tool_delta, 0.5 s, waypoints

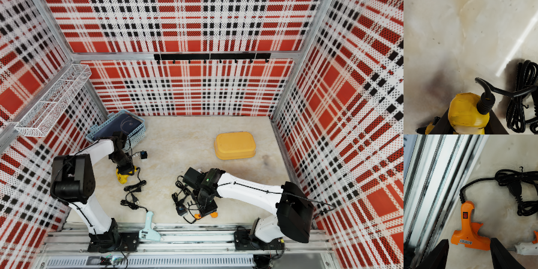R -7 776 236, -19 98 -8, -45 -1 89, 50. L -377 833 442, 10 100 -1, 44 -5 -89, 31. Camera 881, 0 77 64, 100 0 0

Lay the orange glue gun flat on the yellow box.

R492500553497502504500 L500497507502482497469
